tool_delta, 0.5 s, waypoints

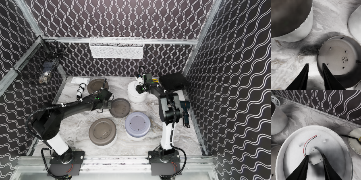R 48 787 646, -40 75 53, 84 8 53, 35. L -194 810 497, 5 86 50, 100 -6 0, 34. Camera 885, 2 78 62, 100 -3 0

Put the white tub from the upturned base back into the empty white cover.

R504500496499502501486 L510508497500505497501
